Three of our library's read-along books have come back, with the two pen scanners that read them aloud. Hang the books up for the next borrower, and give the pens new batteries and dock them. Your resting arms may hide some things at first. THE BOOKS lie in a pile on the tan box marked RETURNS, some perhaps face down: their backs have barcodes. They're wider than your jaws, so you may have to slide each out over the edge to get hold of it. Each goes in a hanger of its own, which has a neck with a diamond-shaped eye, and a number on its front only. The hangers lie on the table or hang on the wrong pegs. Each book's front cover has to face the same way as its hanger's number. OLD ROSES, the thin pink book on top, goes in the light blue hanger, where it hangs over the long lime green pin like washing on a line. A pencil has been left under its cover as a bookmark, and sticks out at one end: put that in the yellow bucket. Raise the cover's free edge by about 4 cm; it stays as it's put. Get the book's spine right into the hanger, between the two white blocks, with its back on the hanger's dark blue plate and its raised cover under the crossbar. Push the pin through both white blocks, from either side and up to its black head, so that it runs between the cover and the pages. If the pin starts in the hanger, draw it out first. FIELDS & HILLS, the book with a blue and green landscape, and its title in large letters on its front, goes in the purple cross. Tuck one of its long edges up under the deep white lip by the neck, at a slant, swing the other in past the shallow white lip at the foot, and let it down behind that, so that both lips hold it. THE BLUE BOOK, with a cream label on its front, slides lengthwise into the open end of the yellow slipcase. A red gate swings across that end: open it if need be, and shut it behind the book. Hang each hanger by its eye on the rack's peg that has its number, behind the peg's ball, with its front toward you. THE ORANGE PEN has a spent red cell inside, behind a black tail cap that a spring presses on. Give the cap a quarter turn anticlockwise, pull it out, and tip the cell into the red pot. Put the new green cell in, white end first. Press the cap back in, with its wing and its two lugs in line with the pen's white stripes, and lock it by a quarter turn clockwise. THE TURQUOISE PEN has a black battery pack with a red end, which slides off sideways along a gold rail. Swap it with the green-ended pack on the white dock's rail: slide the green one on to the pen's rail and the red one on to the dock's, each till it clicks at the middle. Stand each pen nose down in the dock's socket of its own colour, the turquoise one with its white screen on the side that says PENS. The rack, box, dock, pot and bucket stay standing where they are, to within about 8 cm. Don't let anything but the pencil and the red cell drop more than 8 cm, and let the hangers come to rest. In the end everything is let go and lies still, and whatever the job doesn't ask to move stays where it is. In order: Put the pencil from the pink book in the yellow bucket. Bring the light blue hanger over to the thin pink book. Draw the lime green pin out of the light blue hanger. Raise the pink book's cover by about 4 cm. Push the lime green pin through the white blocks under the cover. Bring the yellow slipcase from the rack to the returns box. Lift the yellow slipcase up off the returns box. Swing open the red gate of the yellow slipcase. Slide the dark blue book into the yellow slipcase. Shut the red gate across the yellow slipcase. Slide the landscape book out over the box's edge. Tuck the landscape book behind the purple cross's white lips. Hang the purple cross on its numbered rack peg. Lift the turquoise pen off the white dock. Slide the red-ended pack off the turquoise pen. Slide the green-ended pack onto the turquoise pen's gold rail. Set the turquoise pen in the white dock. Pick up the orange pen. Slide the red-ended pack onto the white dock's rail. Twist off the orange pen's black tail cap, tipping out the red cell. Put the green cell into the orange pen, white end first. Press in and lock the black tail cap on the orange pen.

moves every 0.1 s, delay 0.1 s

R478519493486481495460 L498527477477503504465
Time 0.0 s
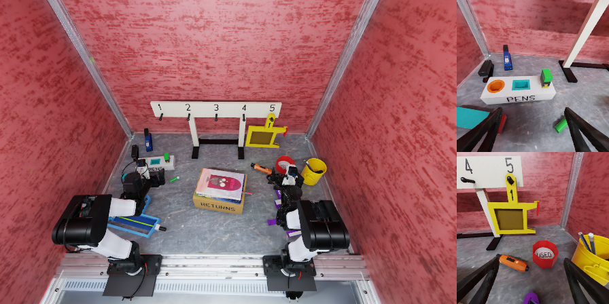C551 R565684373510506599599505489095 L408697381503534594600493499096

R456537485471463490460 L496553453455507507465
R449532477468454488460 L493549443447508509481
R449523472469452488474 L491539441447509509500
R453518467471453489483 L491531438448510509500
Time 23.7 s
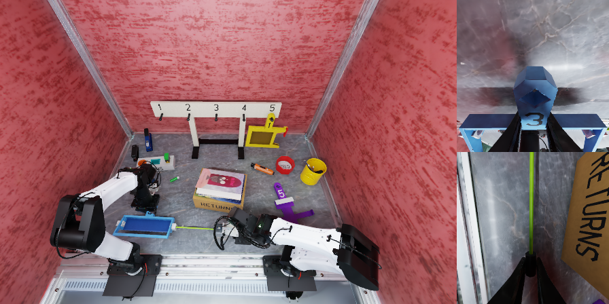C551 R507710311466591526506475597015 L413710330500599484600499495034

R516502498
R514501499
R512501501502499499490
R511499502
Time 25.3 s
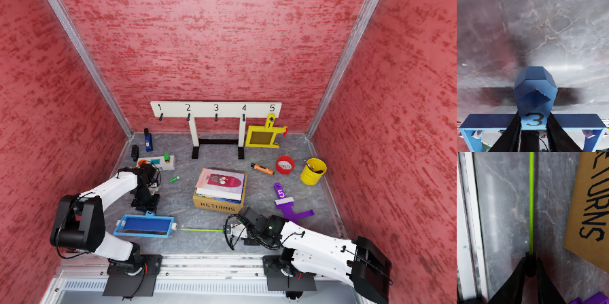C551 R514711310467591525503475597015 L413710331500599484600500495034

hold
hold
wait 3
R510502501491484502490 L505494514499481499490
R522504501482467504490 L509488528498463498490
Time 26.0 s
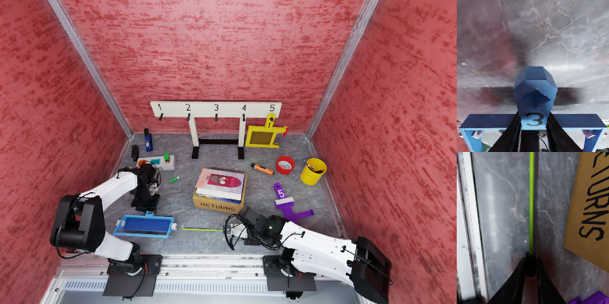C551 R515711311467591525503475597015 L413710330500599484600500496034

R535511509479467501490 L511481539498453497490
R533512509480468500490 L511480540498450497490
R517513505487476502490 L512480533497450497490
R506513503494486503490 L513480530496450497490
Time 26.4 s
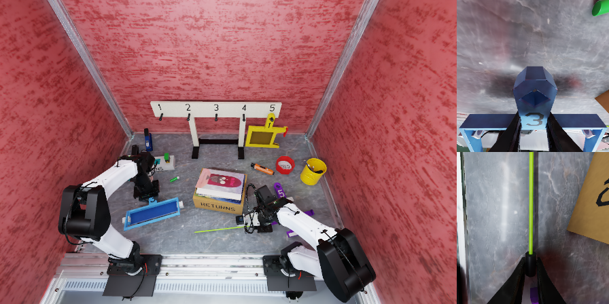C551 R529717318470595502489495599015 L415704343506599487594499535034

R498509496497492504490 L514482532496449497490
R496508493496495503490 L515483536496447498490
R497506489495497502490 L516484538496449498490
R499504488494498502490 L516485538496451498490
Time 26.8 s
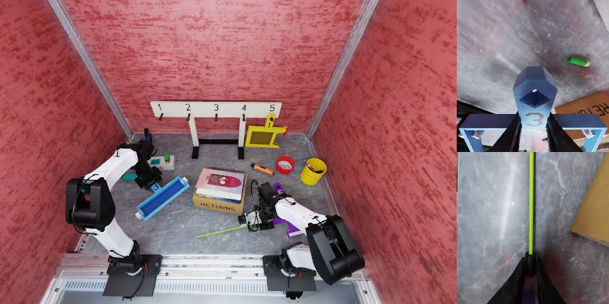C551 R529720320468595498480495598015 L418697355512599493567498575034

R500503488494499501490 L517485538497454497490
R500503488494499501490 L518485539498456496490
R500502489494499501490 L515491526498469496490
R500502489494499501490 L512498513497481497490
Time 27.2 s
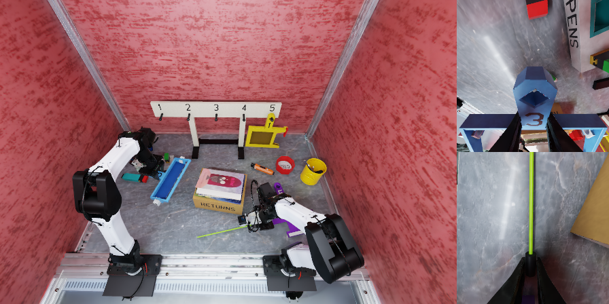C551 R529720320467594498480495598015 L420690368515599500528496596034

R500502489495499500490 L508503502496490497490
R501502490495500500490 L507505501497495498490
R501501491496500500490 L507504503498498498490
R501501492496500500490 L508504504
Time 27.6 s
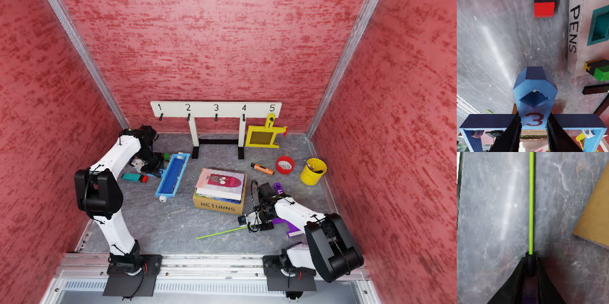C551 R529720319467594496479496598015 L421690369515599500517498599034

R502502493497500499490 L507503503
R502501495 L504502502
R502501497 L502500502
R502501497
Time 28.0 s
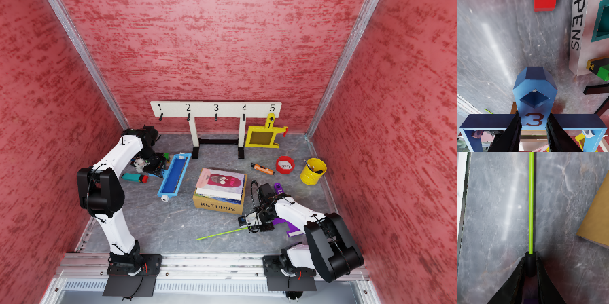C551 R529720318466594494479498598015 L423691369517599498516499599034

R502501498
R502501498
R502501498
R502501498
R502501499
R502501499
R502501499
R502501499
R499498505502500501525
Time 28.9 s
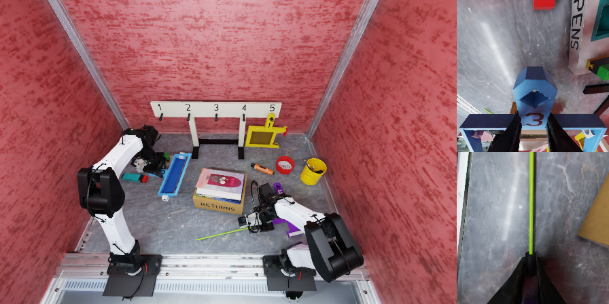C551 R529720318466594494479499598015 L423691370517599499516499599034

R496494511505500503525
R495494511505500503521
R495494511505500503500
R495494511505500503500
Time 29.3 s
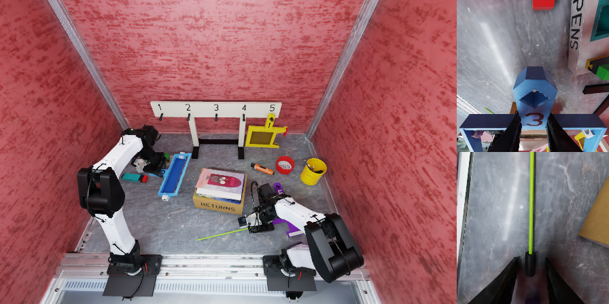C551 R529720318466594494479499598039 L423691370517599499516498599034

R495494512505500503500
R506480509503502499500
R517466507502505495500
R511450523515514488500
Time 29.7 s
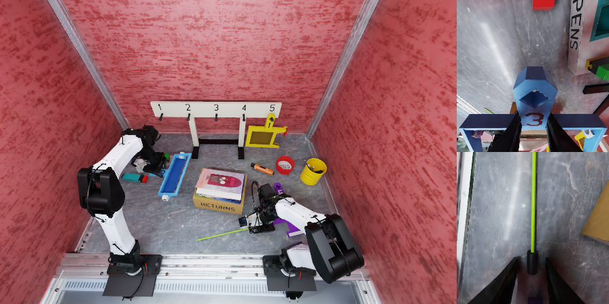C551 R530719317468594493480501598039 L423691370517599499516498599034

R499441540528522483500
R485440542537526481500
R480441542540530483500
R479442539542532486500
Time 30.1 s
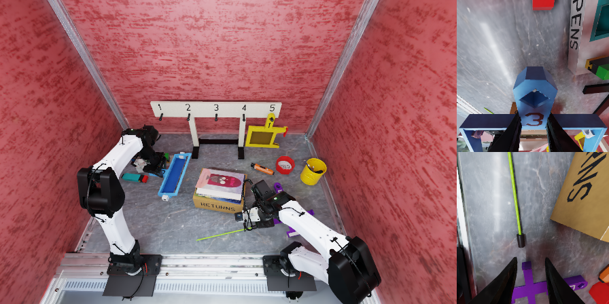C551 R529704322485597517488481597039 L423691370517599499516498599034

R479440538545533490500
R469440533548530495500
R460442528550527499500
R444446525550521502500
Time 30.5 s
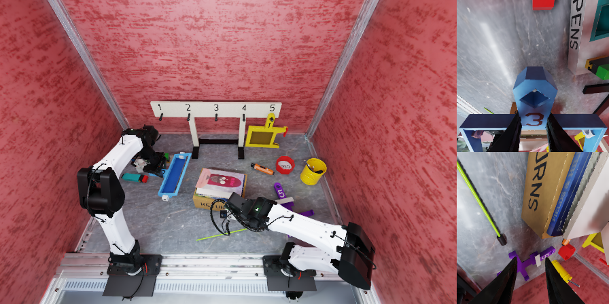C551 R521692327508585552497448585039 L423691370517599499516498599034

R431449523550516504500
R425457526546512506491
R425464528542509507491
R437471533535508507494
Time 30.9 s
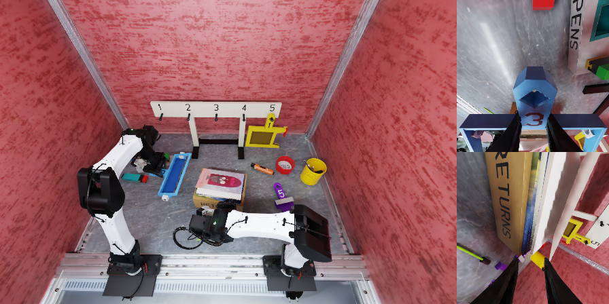C551 R500684331519557580497419559033 L423691370517599499516498599034

R445475535531507507500
R464478525523505507500
R479480517517504508500
R491481510511502507500
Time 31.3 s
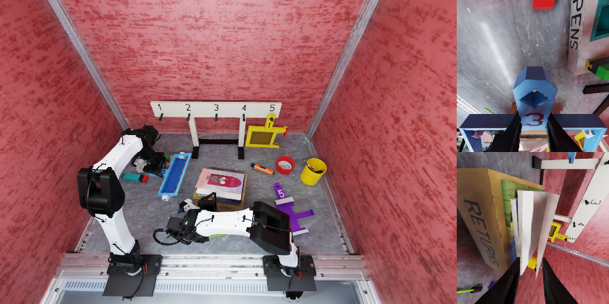C551 R485683338524538589499408539030 L423691370517599499516498599034

R492482508509501507500
R490485508508501508500
R490485508507501508500
R491488506506501507500
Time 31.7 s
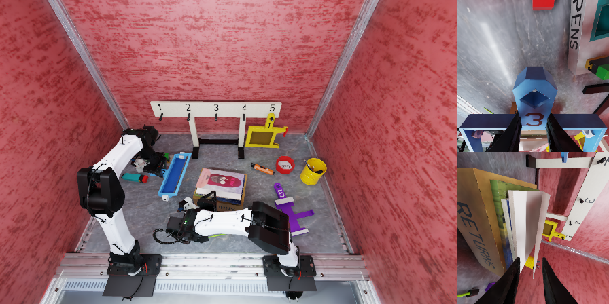C551 R485680339524534591499406535030 L423691370517599499516498599034

R493492504504501506500
R496497502502500503500
R498501501
R499502500
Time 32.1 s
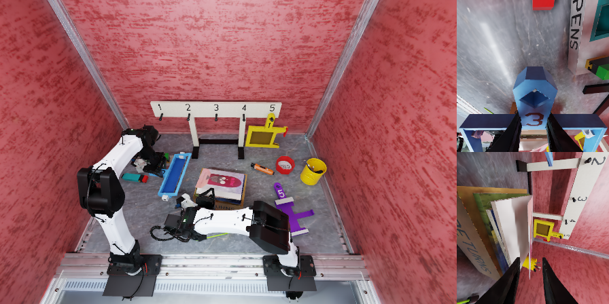C551 R483677340523531592505405531030 L423691370517599499516498599034

R500502500
R501503500
R501502500
R501502500
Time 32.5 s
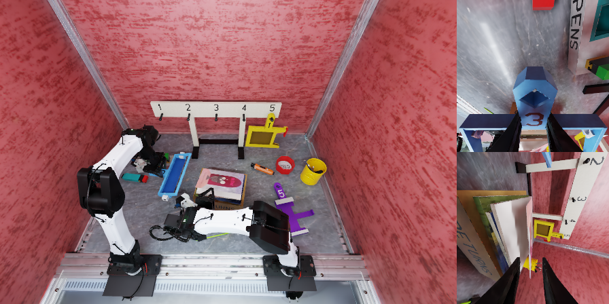C551 R483677341523531592506405530030 L423691370517599499516498599034

R501502499
R501502499
R501502499
R501502499
R501502499
R501502499
R501502499
R501502499
R501502499
R501502499
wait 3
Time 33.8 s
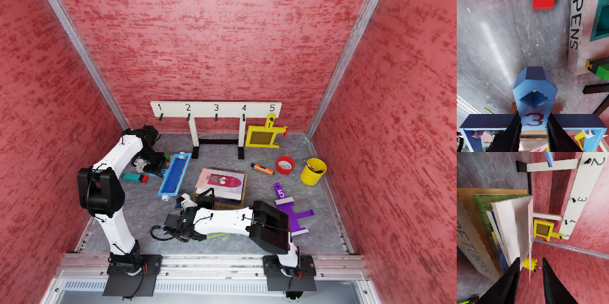C551 R483678341523531592505405531030 L423691370517599499516498599034

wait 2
R499503507500500501500
R498505513500500502500
R498505517501500503500
R497501515501500504500
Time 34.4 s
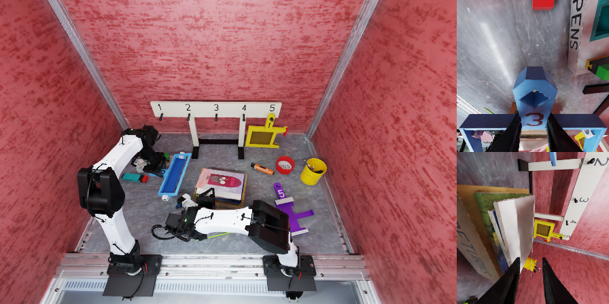C551 R484680342524531592503405531030 L423691370517599499516498599034

R497498512501500505500
R497495510501499505500
R500495510501500504500
R502494510501500504500
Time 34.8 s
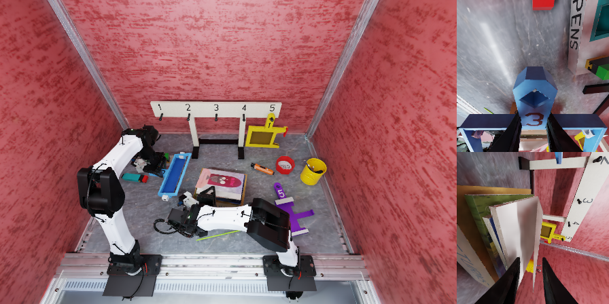C551 R484683345524531592502405532030 L423691370517599499516498599034

R502492510501501505500
R502491510502501506500
R500489508502500506500
R499488505502500506500
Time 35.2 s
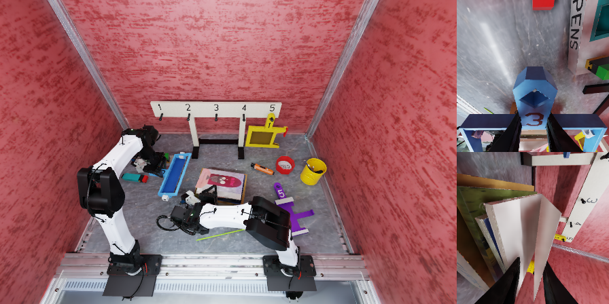C551 R486685348526531592500405532030 L423691370517599499516498599034

R498486503502500507500
R498485503502500507500
R498485503502500507500
R499485502502500507500
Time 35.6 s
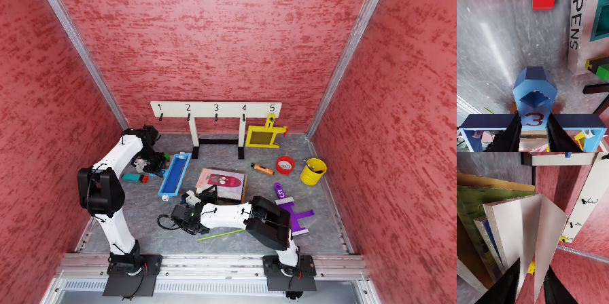C551 R486685348525531592500405532030 L423691370517599499516498599034

R499487502501500506500
R500493501501500503500
hold
R500502500
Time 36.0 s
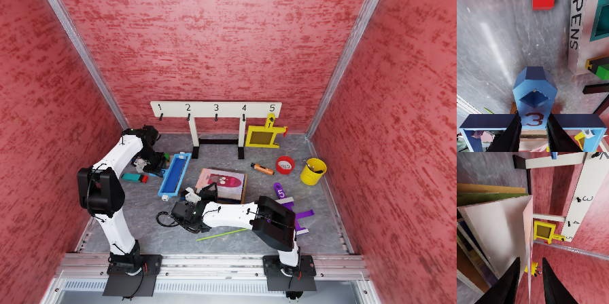C551 R485681349523531592506405530030 L423691370517599499516498599034

R500502500
R500502500
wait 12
R500502500500500500469
R500502500500500500469
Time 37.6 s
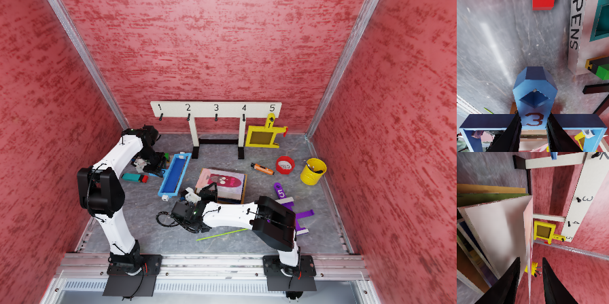C551 R485681349523531592506405530021 L423691370517599499516498599034

R500501500500500500488
hold
hold
hold
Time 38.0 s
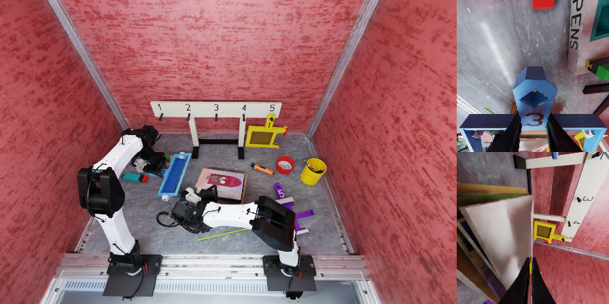C551 R485681349523531592506405530001 L423691370517599499516498599034

R496498501500497501499
R493496502500494501499
R493494501499492502499
R494492499498490502499
R494491498498489502499
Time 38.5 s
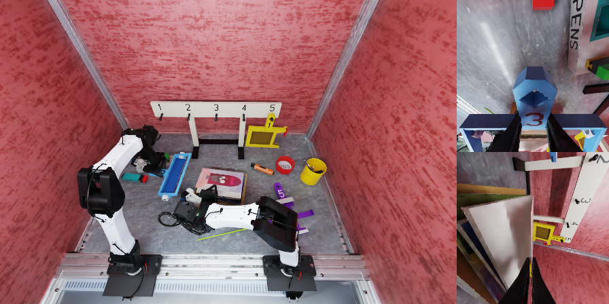C551 R485682349521529594504404529001 L423691370517599499516498599034

R493491498498487503499
R492491498498486503499
R491490498498485503499
R489490497499483502499
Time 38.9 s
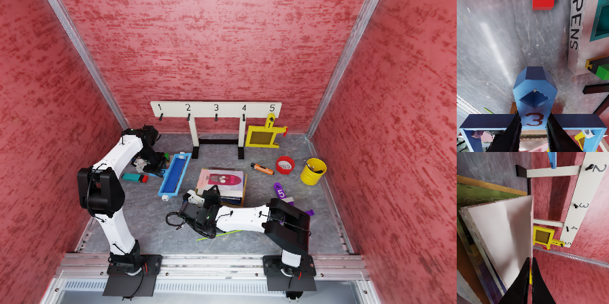C551 R486681349512530595502404529002 L423691370517599499516498599034

R488490497499481502499
R487490496499477502499
R486489495499474502499
R486490494500470502499
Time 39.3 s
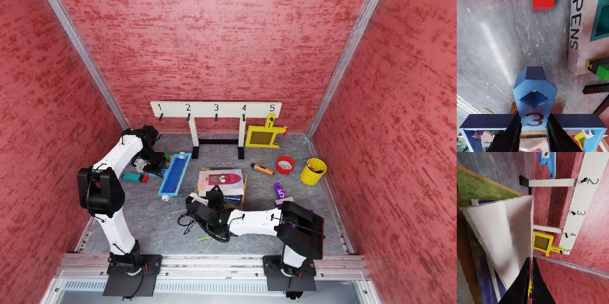C551 R488681349500530595498405530002 L423691370517599499516498599034

R486490493500467501499
R486491492500465501499
R485492491500463500499
R484494489501463500499
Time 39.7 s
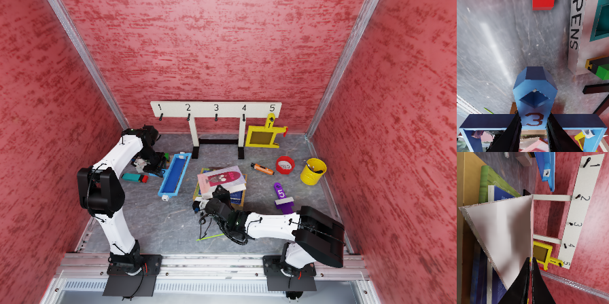C551 R490681349478531593492405530002 L423691370517599499516498599034

R484494488501463500499
R484495487501463500499
R485496486501464500499
R486496485501464500499
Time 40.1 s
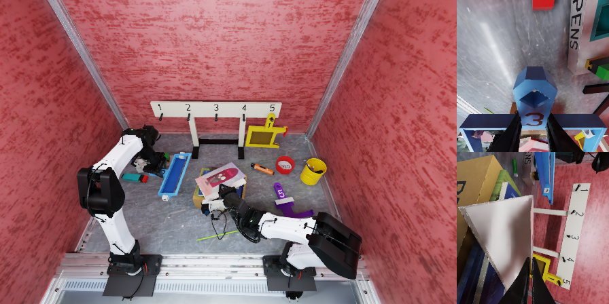C551 R492681350457532584484405527002 L423691370517599499516498599034

R486496483501465500499
R487496483501466500499
R487496482501467501499
R489497483501468501499
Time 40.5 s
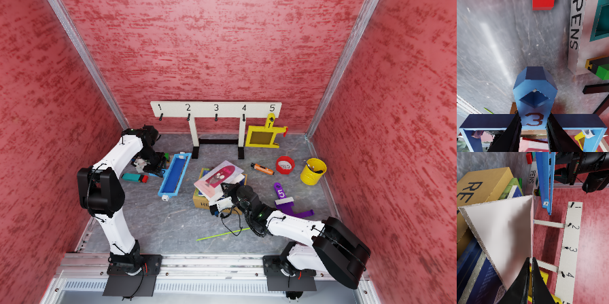C551 R493681351439532573479405524002 L423691370517599499516498599034

R490497483501468501499
R491497483501469501499
R491498484501470501499
R490498485501470501499
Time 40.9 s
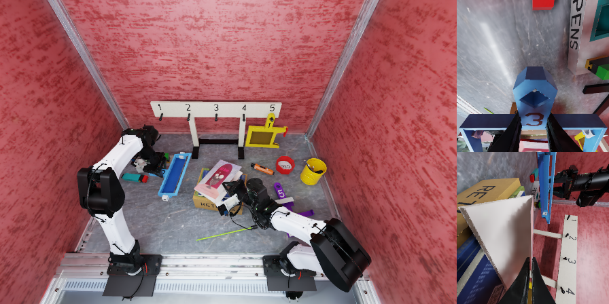C551 R494681351426531559475405518002 L423691370517599499516498599034

R490498486501470500499
R491499486500471500499 L512500497500498499490
R493500486500471500499 L524499495500496499490
R495500488500474500499 L535499492500496499490
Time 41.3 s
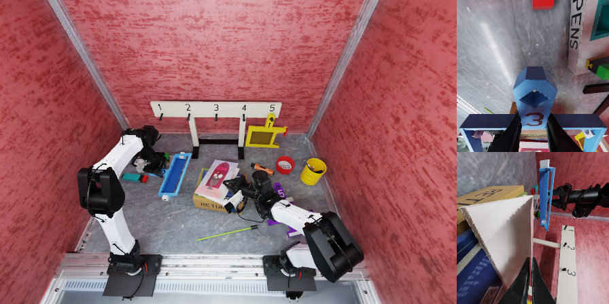C551 R495681353416531544472405513002 L424691370517599499516498599034

R496500491500476500499 L539499490499495499490
R496500493500479500499 L536497490499494499490
R497499494500482500499 L531496491500494499490
R497499493500485500499 L524496493500494499490
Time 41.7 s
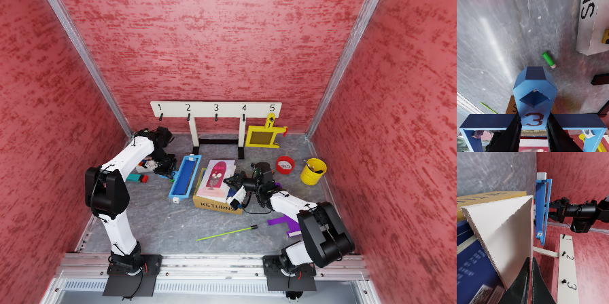C551 R495681355410530530471405508002 L436691367517599498517500599034

R498499491500488500499 L520496494501495499490
R497499491500491500499 L516496495501496499490
R497500490500493500499 L515496496501496499490
R497500491499494500499 L513496496501497499490
